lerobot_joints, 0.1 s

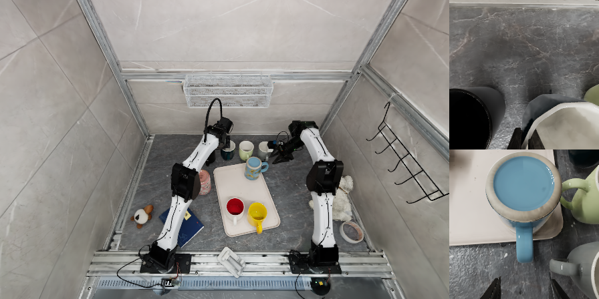R joints 2 140 137 -91 -36 -97, 454 -191 129, -7 59 -80, 99 14 1, 42. L joints -25 143 142 -61 -11 -22, 548 87 127, 50 -2 -87, 0 -100 2, 8. Camera -116 68 891, 64 0 -77, 0 -100 0
{"right_j1.pos": 2.1, "right_j2.pos": 140.5, "right_j3.pos": 137.4, "right_j4.pos": -90.8, "right_j5.pos": -35.5, "right_j6.pos": -97.3, "right_grip.pos": 46, "left_j1.pos": -24.7, "left_j2.pos": 142.6, "left_j3.pos": 141.7, "left_j4.pos": -61.3, "left_j5.pos": -10.9, "left_j6.pos": -22.4, "left_grip.pos": 9}

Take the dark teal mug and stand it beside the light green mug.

{"right_j1.pos": 2.2, "right_j2.pos": 140.0, "right_j3.pos": 137.0, "right_j4.pos": -90.7, "right_j5.pos": -35.6, "right_j6.pos": -97.5, "right_grip.pos": 45, "left_j1.pos": -24.8, "left_j2.pos": 142.2, "left_j3.pos": 141.8, "left_j4.pos": -61.1, "left_j5.pos": -11.1, "left_j6.pos": -22.6, "left_grip.pos": 0}
